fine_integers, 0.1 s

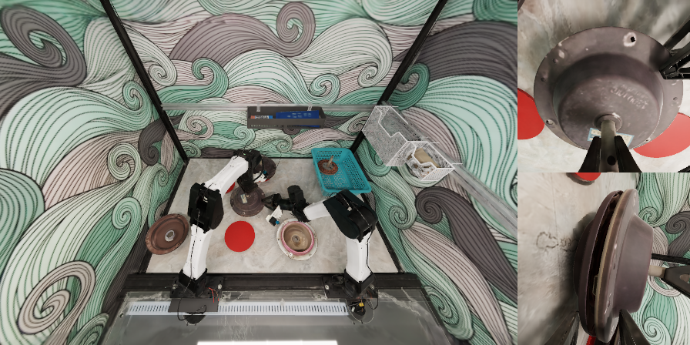R 362 25 54, 30 88 -37, 12 35 93, 34. L 387 116 121, 0 2 -100, -83 -56 -1, 15. Camera -55 60 795, 65 0 -76, 0 -100 0
36244,2459,5429,3956,24284,16440,3445,38658,11575,12107,-27589,14718,167,1497

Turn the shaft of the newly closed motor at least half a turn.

36254,2458,5445,3959,24296,16435,3364,38670,11285,12204,-29594,10495,-48,0
